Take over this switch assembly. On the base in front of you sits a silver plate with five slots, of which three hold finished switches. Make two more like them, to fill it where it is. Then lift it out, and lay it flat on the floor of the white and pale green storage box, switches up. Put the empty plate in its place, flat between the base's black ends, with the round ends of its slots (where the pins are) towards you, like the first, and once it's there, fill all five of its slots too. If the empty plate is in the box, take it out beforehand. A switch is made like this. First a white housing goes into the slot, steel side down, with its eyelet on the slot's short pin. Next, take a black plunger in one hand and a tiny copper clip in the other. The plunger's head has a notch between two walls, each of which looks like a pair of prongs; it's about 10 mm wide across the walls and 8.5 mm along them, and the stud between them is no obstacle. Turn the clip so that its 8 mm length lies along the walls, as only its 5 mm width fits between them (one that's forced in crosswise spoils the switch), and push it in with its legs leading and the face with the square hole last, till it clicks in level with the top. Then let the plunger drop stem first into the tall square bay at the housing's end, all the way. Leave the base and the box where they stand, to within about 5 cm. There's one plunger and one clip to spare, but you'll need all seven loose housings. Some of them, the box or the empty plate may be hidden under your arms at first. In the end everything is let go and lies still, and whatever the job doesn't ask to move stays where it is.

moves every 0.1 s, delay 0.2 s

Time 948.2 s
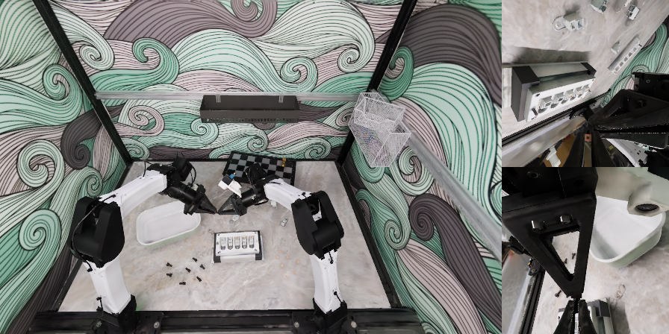C546 R469676357411536473499559581012 L467676360575565488562437548007

hold
R499499502
hold
R509499506502501498500 L493502503501499504494
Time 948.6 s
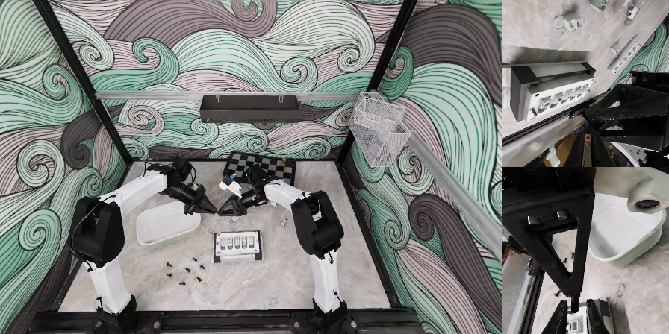C546 R469676357411536473499559581018 L468676360575564488561437548007

R518500510503502496500 L487504506502499508494
R527501503500507490500 L490504499506500514494
R534502496498512485500 L495502493510502519494
R539503488496516480500 L500501488513503522494
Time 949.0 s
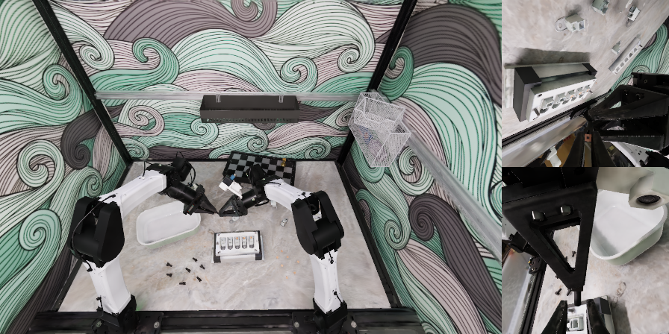C546 R471677357411538473501559581018 L466676361573567489564439547007

R540501484494517478500 L504496483515504524494
R540504486494519478500 L502495483516503524494
R541509487492520477500 L499497485516502525494
R542513486491520476500 L497501487516501525494
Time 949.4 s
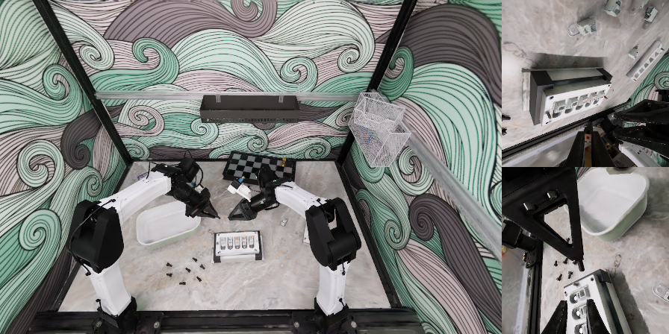C546 R481676352416552483522559577018 L469677355558581492578448535007

R542512487492520476500 L497503488517500525494
R543512485492521476500 L497505490518500524494
R544512484492521476500 L496506491518500524494
R544511484492521475500 L495508495518500523494
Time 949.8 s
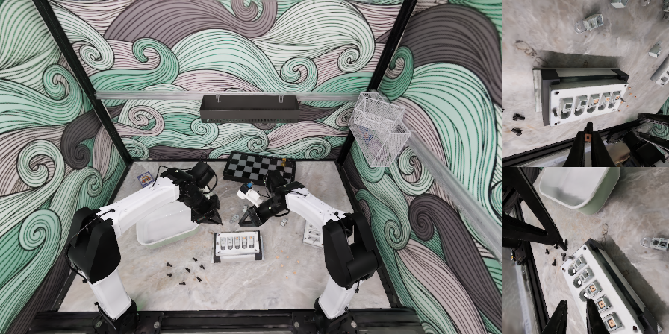C546 R493678345428569494549557566018 L473680348536593502591465522007

R545512485492521475500 L494509498519500523494
R544512484492520476500 L493513499518500523494
R543512483492520478500 L494515500517501522494
R541511483492520479500 L495519500515501521494
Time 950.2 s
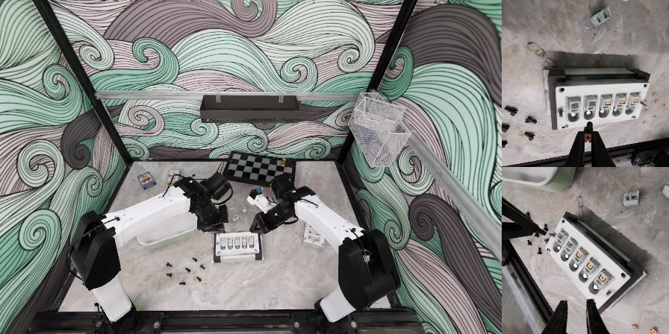C546 R502680341441581500568549554018 L475683345519598511597480513007

R540510483493520479500 L495525500514502521494
R540511484493520479500 L494519503511500516494
R539511483493520479500 L493510506508498511494
R541514482492520478500 L493501509507497506494
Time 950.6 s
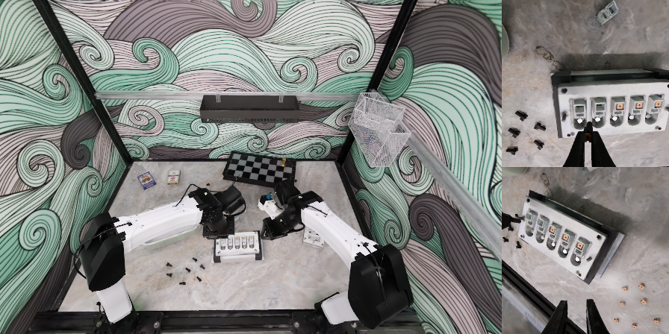C546 R511682336456590504584539539018 L476689341503598520600496505007

R542515481492520477500 L493499509506497505494
R533511486494515481500 L494499508505497504494
R530511487495513482500 L494500507505497504494
R528511488496512483500 L496500506504497503494
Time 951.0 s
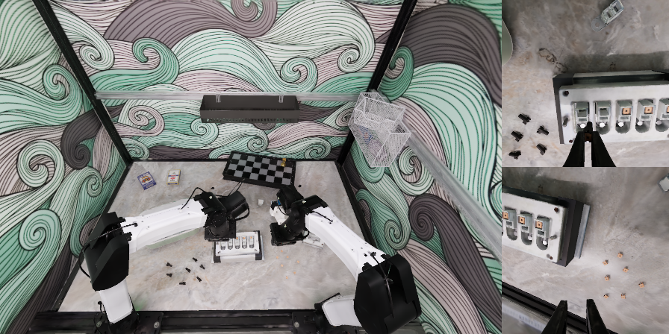C546 R521686332473596504595525521018 L475689342500597522600498506007

R528511488496512484500 L497500504503498502494
R523508490497509487500 L499500502
R519507492498508488500
R517508494498507488500
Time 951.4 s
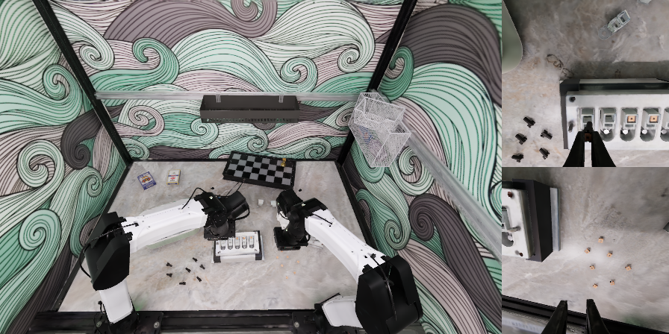C546 R526689330484599502598515510018 L474689344497597526600501508007

R516509494498506489500
R516509495498506489500
R515510495497506489500
R514510495497506489500
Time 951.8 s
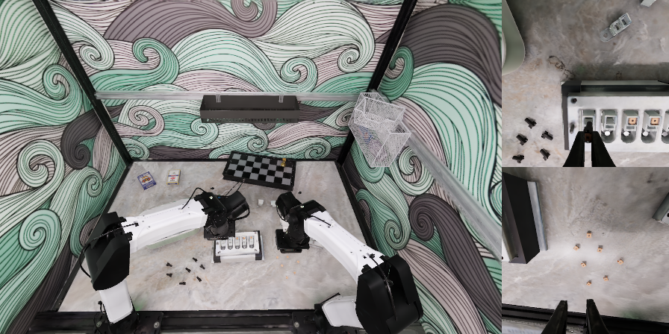C546 R528691328490600502599510504018 L474689344497596526600501509007

R514510495497505490500
R513507496498504491500
R511505498499502493500
R510503499499501494500
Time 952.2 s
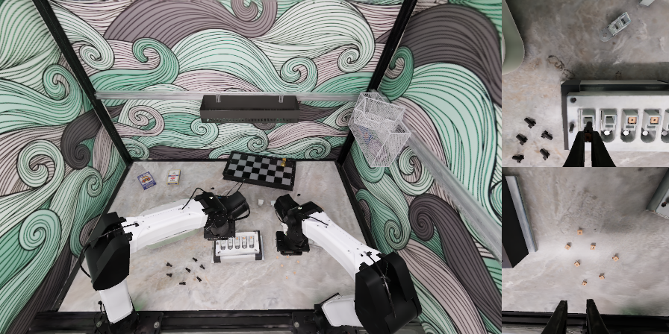C546 R530693327495600500600505500018 L474689344497596526600501508007

R509503499499501494500
R509503499499501494500
R509503499499501494500
R508502498499500495500
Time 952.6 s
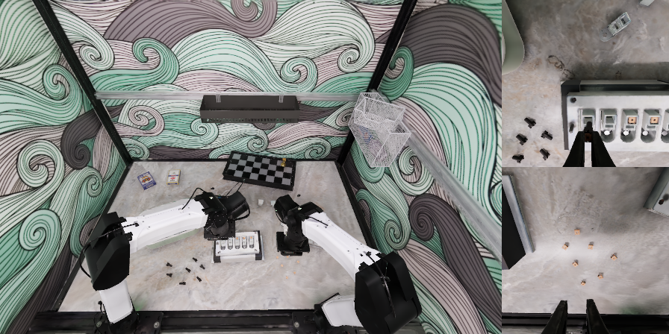C546 R531694328497600501600503499018 L474689344497596526600501508007

R506501498499500496500
R504501498
R502501498
hold
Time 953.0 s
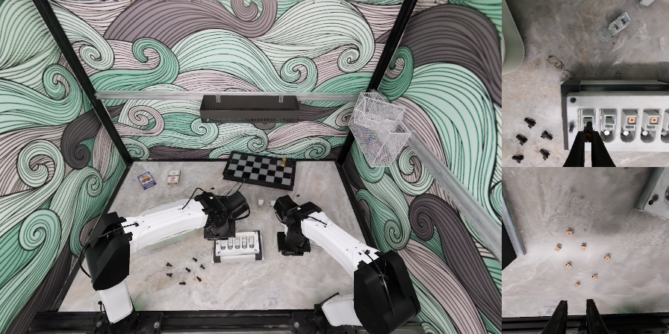C546 R532694327500600500600500499018 L474689344497596526600501508007

hold
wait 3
L499501499498501506494
L499502498497502512494
L498502498497501511494
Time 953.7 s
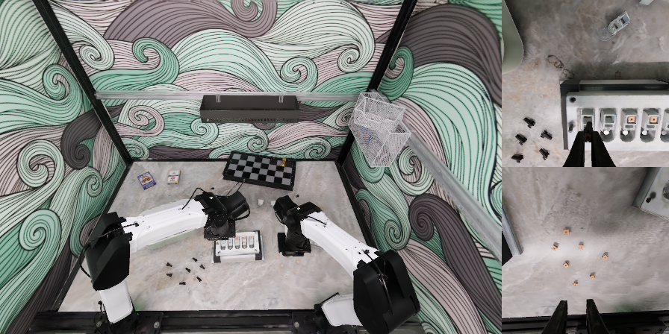C546 R533694327501600500600499499018 L474689344497597525600501508007

L493500497499501509494
L489498498500500506494
L491496500501499504494
L493496501501499503494
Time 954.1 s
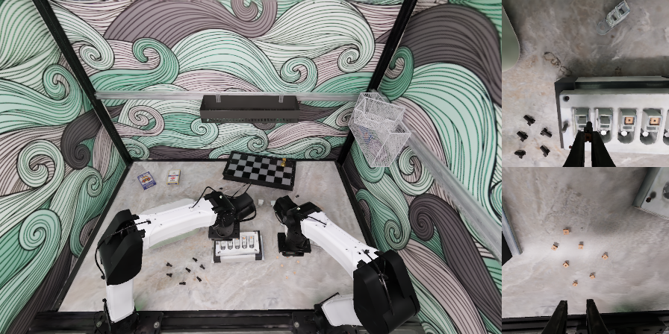C546 R533694327501600500600499499018 L476691343490597522599508506007

L493496502501499503494
L495496502
L497497502
L498498501
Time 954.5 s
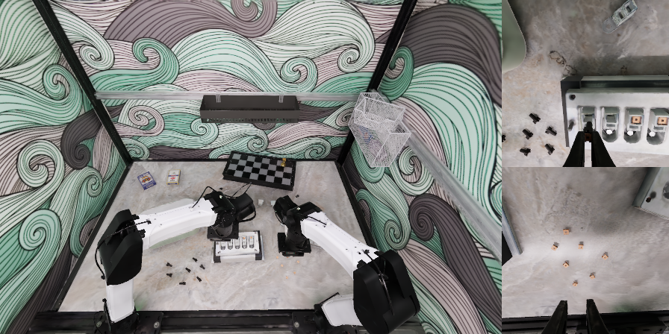C546 R533694327501600500600499499018 L474691343488597522599511506007

hold
hold
hold
hold
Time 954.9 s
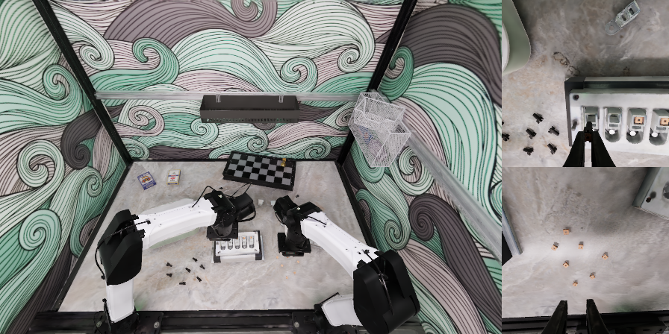C546 R533694327501600500600499499018 L474690343487597523599512507007

L500502501
L500505502
L500506502
L500508502
L500511502500500500494
L499512501
L498511501
L498510500
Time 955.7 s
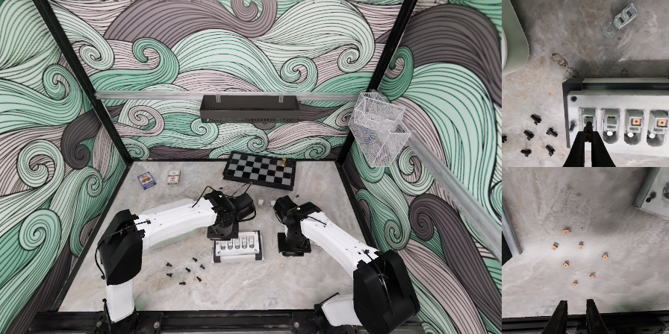C546 R533694327501600500600499499018 L475691344488596523599511507007

L498509500
L497509500
L497509500
L498508500
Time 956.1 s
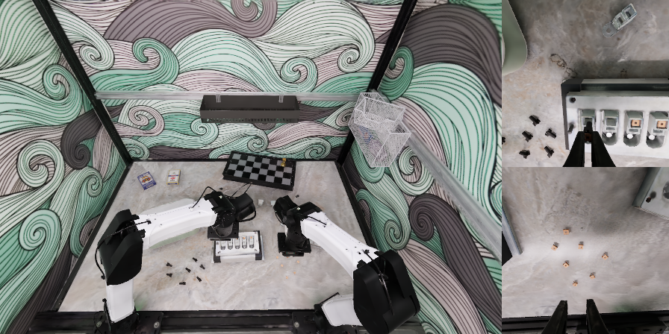C546 R533694327501600500600499499018 L475691344488596524599510507007

L499505501
L500503501
hold
hold
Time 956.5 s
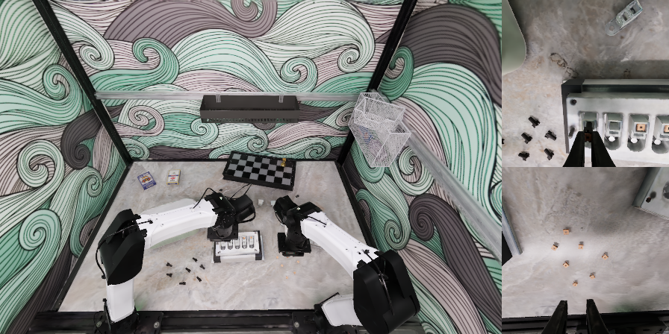C546 R533694327501600500600499499018 L474693344488597523599511507007

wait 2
L500501499
L501501498
L501502498
L502503498
L501504498
L501504498
L501504498
L501504498
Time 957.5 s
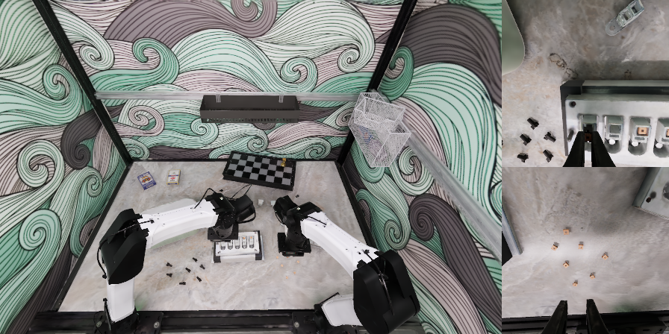C546 R533694327501600500600499499018 L474694344487597523599511507007

L501504498
L501505498
L501504498
L501504498
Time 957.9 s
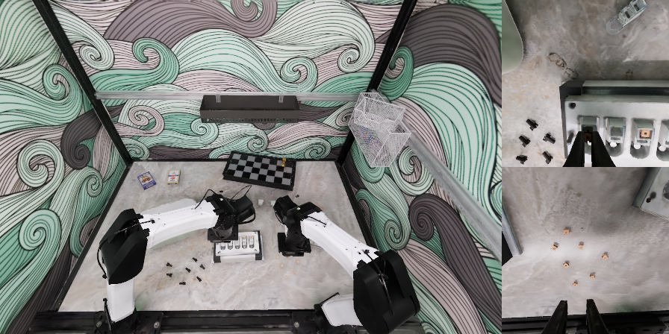C546 R533694327501600500600499499018 L474695344487597523599511507007

L501503499
L501503498
L501503498
L501503498
L501503498
L500503499
L500503499
L500503499
L500502499
L500502499
hold
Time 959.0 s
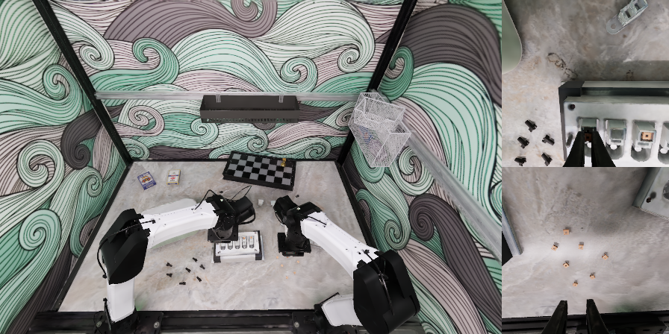C546 R533694327501600500600499499018 L474696344487596523599511507007

hold
hold
R504499494504493501500 L500499500
R509499488508485502500 L500500500
R511508486512479503500 L500500500499499501514
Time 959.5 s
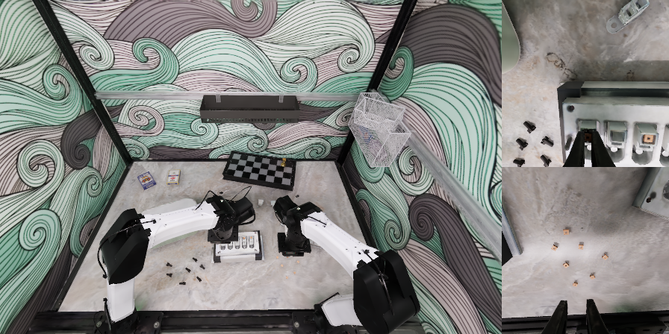C546 R533694327501600500600499499018 L474696344487596523599511507007

R509516490514475504500 L500500500500499501509
R505526498514473503500 L500500500500500501506
R502529505515473503500
R502531506513473502500
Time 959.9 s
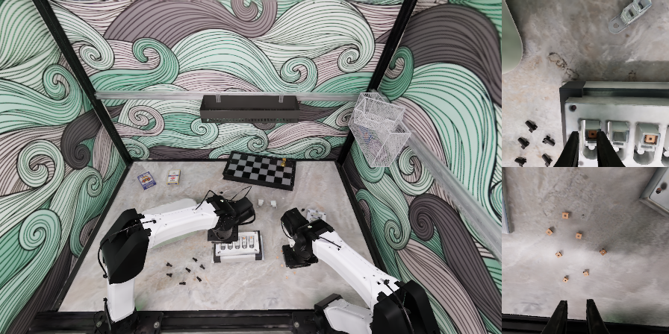C546 R537699319497599510598501520018 L474696344486596523599512508016

R502531504512473502500
R500519506509480502500 L499495497498500500500
R497507509507487502500 L496489493496500501500
R494497513507492503500 L493482487496494499500
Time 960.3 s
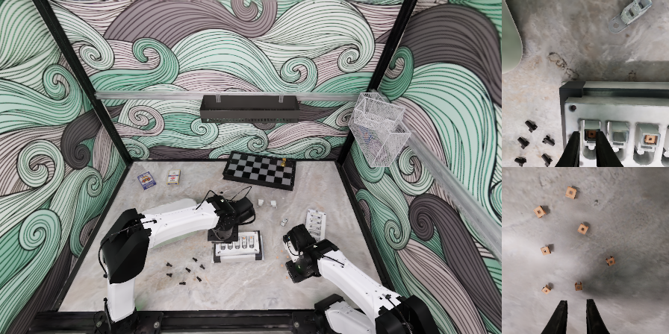C546 R539711316493599515591500542018 L474696344486596523599512508015

R496497510505496502500 L490475482496488495500
R497497507503497502500 L485474475497482492500
R498498505 L480472469498479490500
R499499503 L473479463497477491500
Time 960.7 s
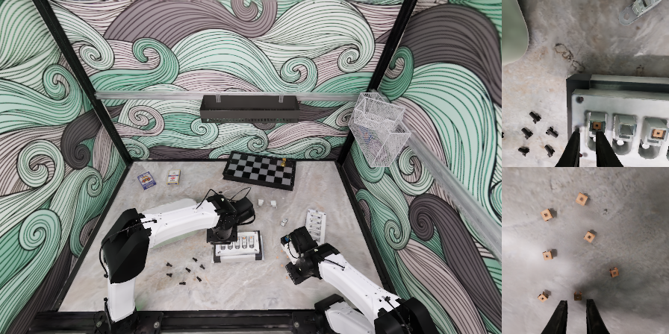C546 R538711318491598519588499548018 L471695340484597518598513515015

R499499502 L472488461497476491500
L471499461496476492500
L473505463496476492500
L485501476498482492500
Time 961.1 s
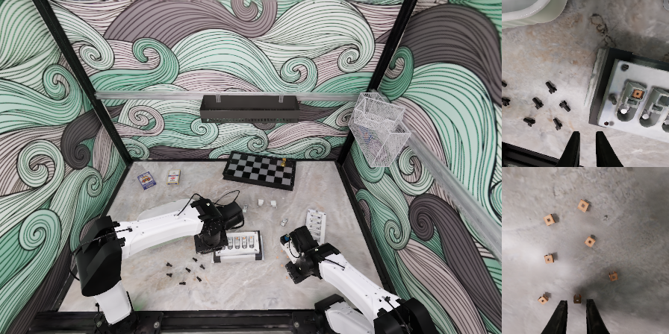C546 R538711319489597520587499549018 L460693327485598510592510539015

L490507480499482491504
L492513480499481490500
L493510482499484491500
L497511487499485491500
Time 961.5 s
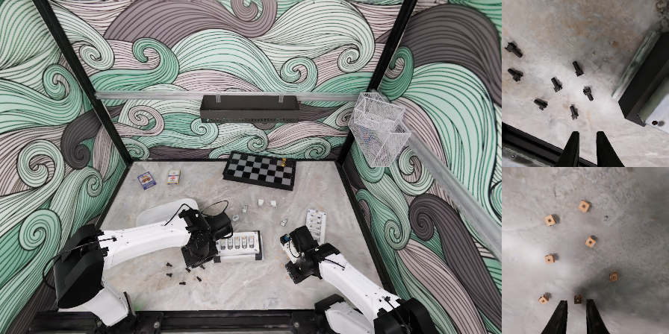C546 R538711319489597520587500549018 L455698321486599505585509553019

L502511492500486490500
L500514491500486491500
L501509493500488491500
L504506498501489491500
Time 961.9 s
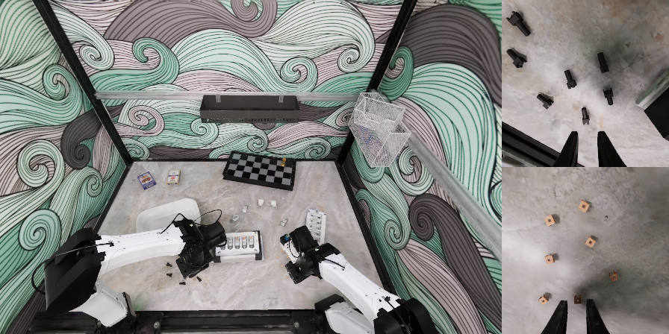C546 R538711319489597520587500549018 L451704316488599501577508563019

L505504500501491491500
L504504500501492492500
L503503500500493493500
L503503500500493494500
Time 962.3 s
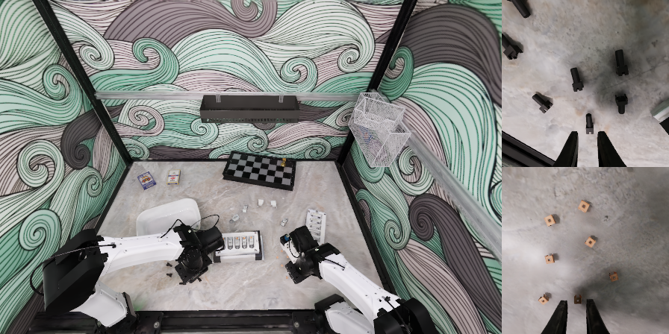C546 R538711319489597520587500549018 L452709315492600500571505570019

L502503500500494494500
L501504499500494495500
L500503499500495496500
L501500500500496496500
